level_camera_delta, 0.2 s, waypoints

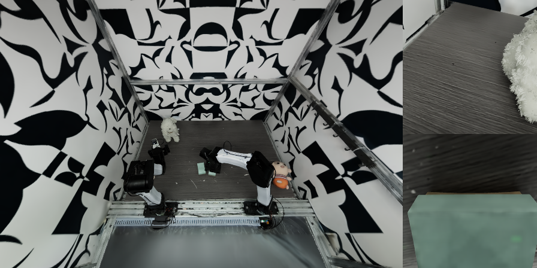R 84 863 349, 1 100 2, 98 0 -20, 59. L -319 803 516, -34 31 89, 93 -5 37, 91. Camera 893, 0 78 62, 100 -1 0

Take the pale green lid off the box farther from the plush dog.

R500501500499499501491
